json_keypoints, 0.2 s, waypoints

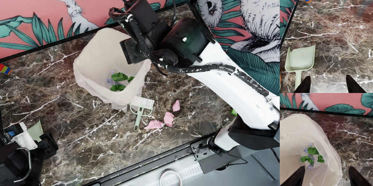R 404 -109 304, 62 6 -78, 9 -100 0, 74. L 261 315 159, 67 10 -73, 13 -99 -2, 57. Camera 131 -10 750, 26 -10 -96, -36 -93 0
{"right": {"points": [329.7, -115.6, 397.6, 400.2, -61.7, 304.0, 408.7, -155.5, 303.9]}, "left": {"points": [180.5, 302.9, 247.0, 266.4, 276.3, 158.6, 256.6, 352.8, 159.8]}}

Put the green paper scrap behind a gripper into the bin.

{"right": {"points": [326.5, -184.5, 393.4, 406.3, -141.8, 301.4, 402.2, -236.5, 302.8]}, "left": {"points": [168.9, 351.3, 201.1, 259.0, 325.4, 117.1, 248.9, 400.7, 117.5]}}
